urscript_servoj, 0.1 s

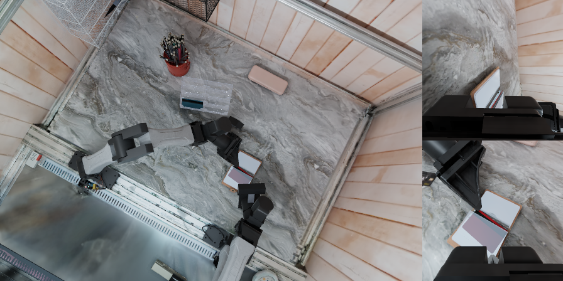R joints -3 50 15 -15 -23 -25, 209 -268 17, 61 35 -71, 49 -87 -1, 0. L joints -45 138 90 8 42 -52, 284 -182 25, -6 -88 -47, -20 -45 87, 14. Camera 188 -124 1182, 12 6 -99, 47 -88 0
servoj([-0.0593, 0.8797, 0.2604, -0.2635, -0.3934, -0.4307]) # right
rq_move(255) # right
servoj([-0.7938, 2.4045, 1.5758, 0.1468, 0.7253, -0.9098]) # left
rq_move(207) # left

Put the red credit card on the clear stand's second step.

servoj([-0.8003, 2.4042, 1.5780, 0.1324, 0.7274, -0.9068]) # left
rq_move(205) # left
